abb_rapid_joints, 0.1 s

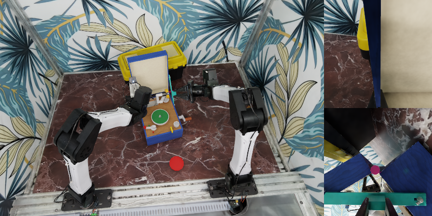R joints 5 116 71 0 -63 84, 445 -114 120, 24 91 -33, -64 -11 -76, 23. L joints -38 110 66 12 -45 -24, 459 92 131, 90 17 -40, 19 -98 0, 4. Camera -139 -7 882, 55 -3 -84, -8 -100 -1
T_ROB_R: MoveAbsJ [5.0,116.2,71.5,-0.2,-62.6,83.5], vmax, fine, tool0;
T_ROB_R: g_MoveTo 23.2;
T_ROB_L: MoveAbsJ [-38.2,110.2,65.5,12.2,-44.6,-24.4], vmax, fine, tool0;
T_ROB_L: g_MoveTo 3.9;

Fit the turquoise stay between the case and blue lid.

T_ROB_R: MoveAbsJ [4.8,117.9,74.9,-5.5,-63.3,83.0], vmax, fine, tool0;
T_ROB_R: g_MoveTo 0.0;
T_ROB_L: MoveAbsJ [-38.5,110.3,65.5,11.9,-44.9,-24.3], vmax, fine, tool0;
T_ROB_L: g_MoveTo 0.0;
